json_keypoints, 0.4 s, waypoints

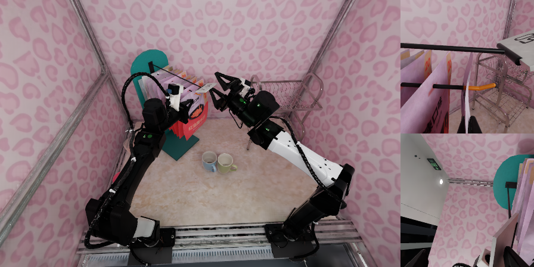R 375 26 544, 68 65 34, 25 24 -94, 69. L 401 117 445, 75 -66 2, -66 -75 6, 4. Camera -145 95 870, 66 -2 -75, -3 -100 0
{"right": {"points": [293.7, -51.8, 502.6, 364.1, 15.3, 586.0, 386.3, 36.7, 502.1]}, "left": {"points": [310.2, 195.7, 442.7, 392.9, 108.1, 445.4, 408.4, 125.8, 443.9]}}

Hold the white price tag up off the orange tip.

{"right": {"points": [293.3, -51.9, 503.4, 364.1, 15.5, 585.7, 385.8, 36.3, 503.1]}, "left": {"points": [310.9, 195.6, 441.5, 394.8, 109.2, 443.6, 407.9, 124.3, 442.2]}}
